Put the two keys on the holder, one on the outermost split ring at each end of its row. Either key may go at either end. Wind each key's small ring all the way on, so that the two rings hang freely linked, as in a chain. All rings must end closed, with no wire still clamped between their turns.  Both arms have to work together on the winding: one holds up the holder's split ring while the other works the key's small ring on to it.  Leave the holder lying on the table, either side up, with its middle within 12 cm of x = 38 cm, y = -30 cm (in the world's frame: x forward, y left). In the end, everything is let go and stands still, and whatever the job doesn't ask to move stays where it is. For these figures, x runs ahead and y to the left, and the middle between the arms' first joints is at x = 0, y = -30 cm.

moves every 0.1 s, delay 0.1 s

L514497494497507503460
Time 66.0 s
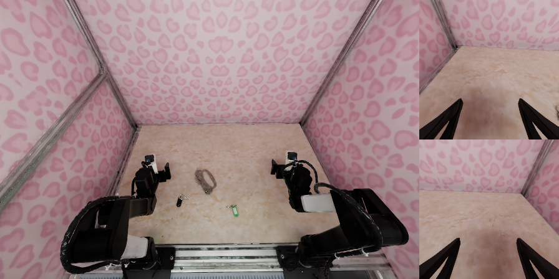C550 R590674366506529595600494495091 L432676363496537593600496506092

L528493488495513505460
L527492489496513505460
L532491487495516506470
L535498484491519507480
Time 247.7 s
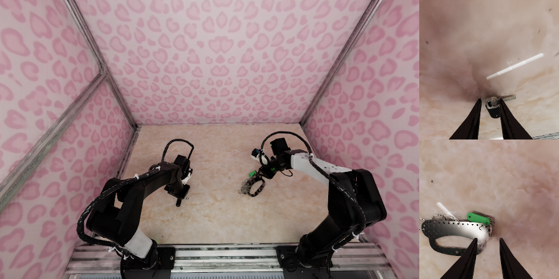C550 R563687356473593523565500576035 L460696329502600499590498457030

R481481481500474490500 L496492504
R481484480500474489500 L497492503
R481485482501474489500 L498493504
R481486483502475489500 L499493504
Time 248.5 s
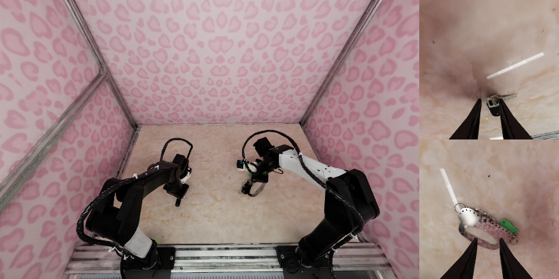C550 R549683344480598508520496598035 L459695329501600499590498456030

R483500483499475489500 L500497501
R484500484499475489500 L500498500
R484500483500475489500 L500498501
R490499489500482491500 L500498501
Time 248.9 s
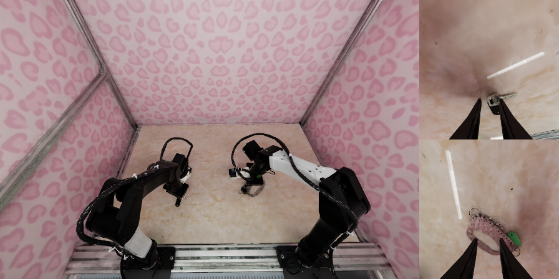C550 R542684338488599502493497600035 L459695329501600498590498455030

R492500490500484491500 L500498501
R493501492500485492500 L500498501
R492501491500484492500
R494499493501487494500
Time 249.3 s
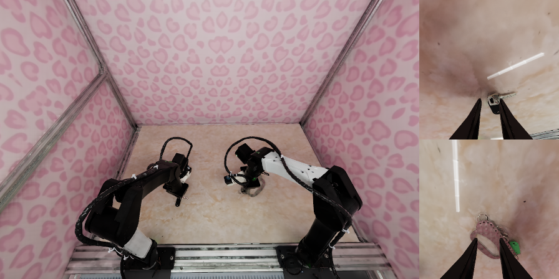C550 R539686336493600500481499598035 L459694330501600499590498456030

R497499495501489494500
R498500496501490494500
R497502495500490494500
R497503495500489494500
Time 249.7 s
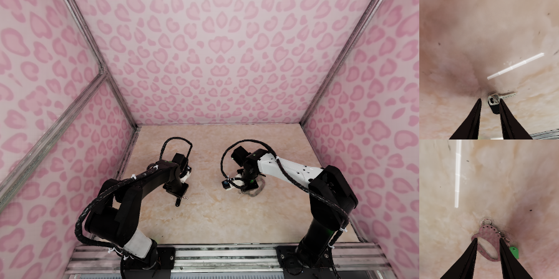C550 R537688334496600499472500596035 L459694330501600499590498456030

R497502496500489494500
R497501497501490495500
R498499498501492496500
R499497499501494496500
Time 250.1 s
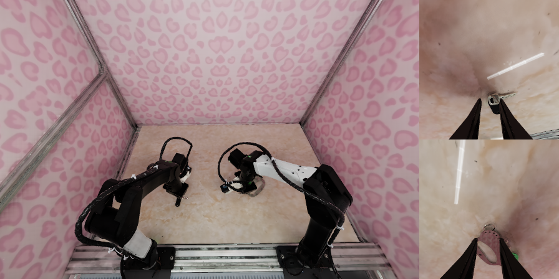C550 R536689333498600498466501594035 L459694330501600499590498456030

R500497500501496497500
R500497500501497497500
R500496499501497497500
R500496500501497497500
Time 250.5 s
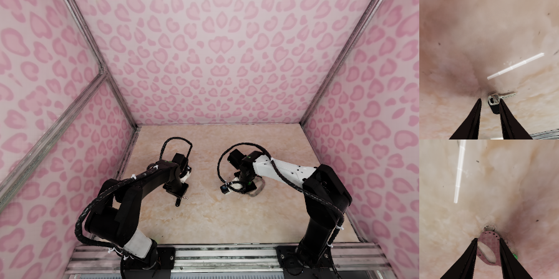C550 R536689333499600499465501594035 L459694330501600499590498456030

R500497499501497498500
R501498500
R502499499
R502499499
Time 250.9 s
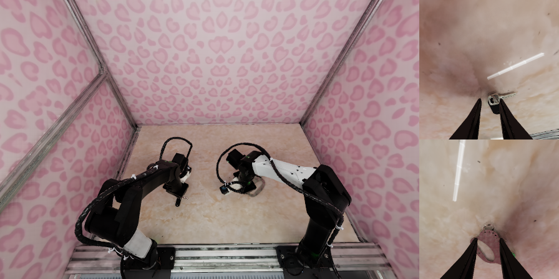C550 R536688333501600499463501593035 L459694330501600499590498456030

hold
hold
hold
R500502501502508500500 L499500501500498500500
R501504501504516500500 L498499501500496500500
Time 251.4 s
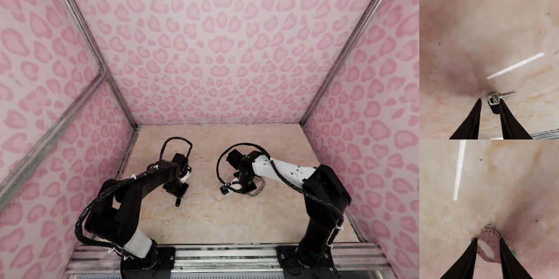C550 R537688333502600500464501593035 L459694330501600499590498456030

R502506502506523501500 L498499501500495500500
R503508501507527501500 L498499501500493500500
R502505502508529502500 L497498500500492500500
R500502505510530503500 L497498501500491500500
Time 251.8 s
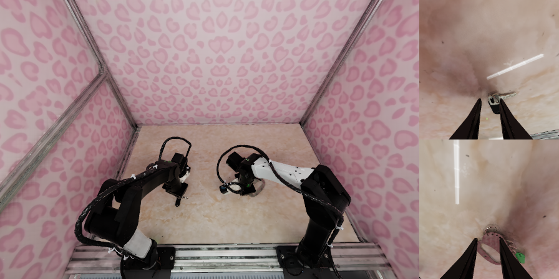C550 R538692332504600501482499598035 L458694330501600499591498459030

R499500506511531503500 L497497500500491500500
R500500506512531503500 L497498500500491500500
R501501506511531503500 L497498500500491500500
R501501507511531503500 L497498500499491500500
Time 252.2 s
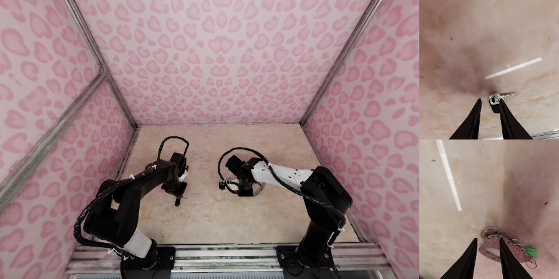C550 R538694332506599508512491599035 L457694330502600500594498467030

R500499507510524503500 L498498499499493500500
R499497506508516503500 L499499499499495500500
R499496504506509503500
R499495504505506503500
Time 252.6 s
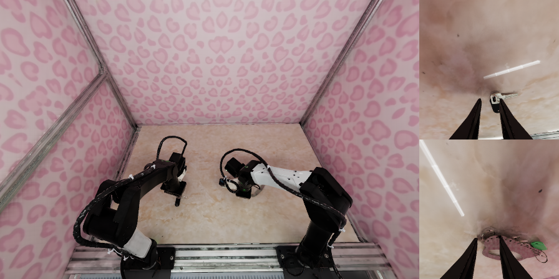C550 R538695333508599512525487596035 L457694330502600499595498470030

R500495503504505503500
R500495503504504503500
R499495503503503502500
R499497502
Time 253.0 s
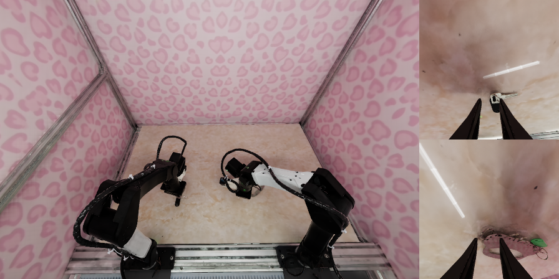C550 R539694333507599514528485595035 L457693330502600499596498471030

hold
hold
hold
hold
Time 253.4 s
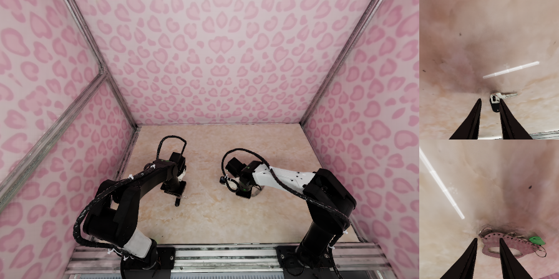C550 R538694333506599514529484594035 L457693330501600499596498472030

hold
L500495500500500501484
L501490500501500501484
L503490499504497508492
L504491497507493514500
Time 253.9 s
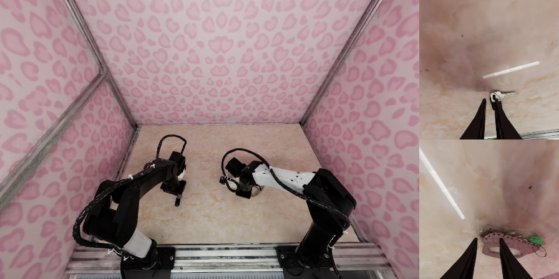C550 R538694333506599514529484594035 L457692331500600500596500473015

L505495496509490519500
L502497496511487522500
L499499498512485524500
L497500498513484525500
